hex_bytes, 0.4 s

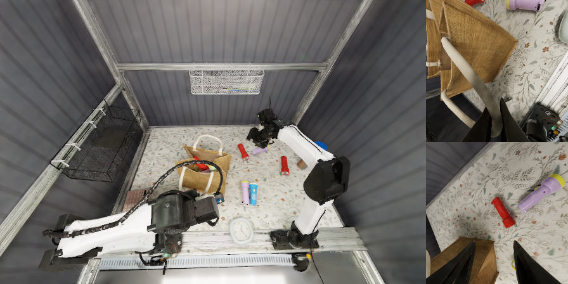R 218 617 504, -23 89 40, 86 38 -35, 57. L -72 581 180, 8 82 57, 27 53 -81, 10. Camera 796, 0 78 63, 100 0 0

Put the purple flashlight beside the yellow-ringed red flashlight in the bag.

9B798A9D7691789B215D4800800800800800800FFF
